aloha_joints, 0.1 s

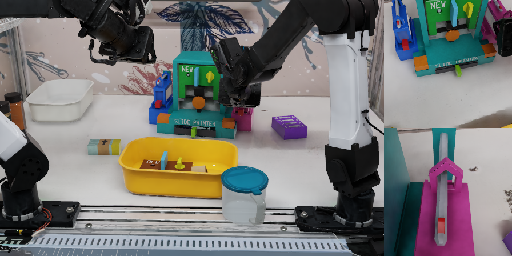R joints 37 101 53 9 41 27, 412 -131 103, 86 -17 -48, -18 -98 1, 34. L joints -60 56 56 -38 -29 -22, 217 97 256, 77 -34 -54, -40 -92 1, 36. Camera -704 -27 467, 93 2 -37, 3 -100 0
[-1.051, 0.974, 0.974, -0.670, -0.512, -0.379, 0.38, 0.650, 1.760, 0.926, 0.154, 0.713, 0.469, 0.36]

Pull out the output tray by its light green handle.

[-1.051, 0.974, 0.974, -0.670, -0.512, -0.379, 0.38, 0.631, 1.780, 0.947, 0.179, 0.694, 0.448, 0.24]
